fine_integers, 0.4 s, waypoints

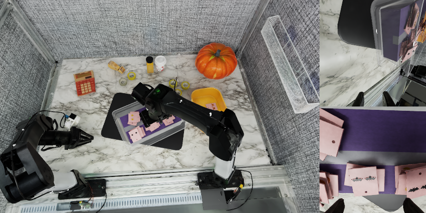R 261 -27 125, 13 5 -99, 41 -91 1, 70. L 194 266 101, 12 -76 -64, 12 -63 77, 24. Camera -87 -25 889, 47 -3 -88, -6 -100 0
26058,-2733,12538,-30444,-6457,-2229,6969,19390,26615,10112,22589,1966,732,2427

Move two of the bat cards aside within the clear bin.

26035,-1989,10401,-30379,-6647,-1824,7080,19382,26617,10098,22591,1946,708,2480
